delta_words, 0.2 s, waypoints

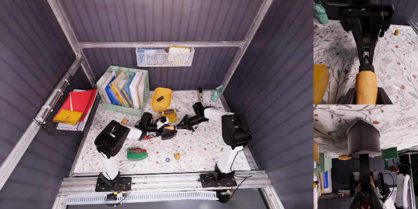R 147 782 435, -86 48 -15, 13 -7 -99, 7. L 80 784 425, 94 30 13, 15 -3 -99, 28. Camera 883, 0 78 63, 100 0 0

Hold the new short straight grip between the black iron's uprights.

R left 1 away 2 tipaway 0 open 11 L right 1 down 1 near 2 close 11
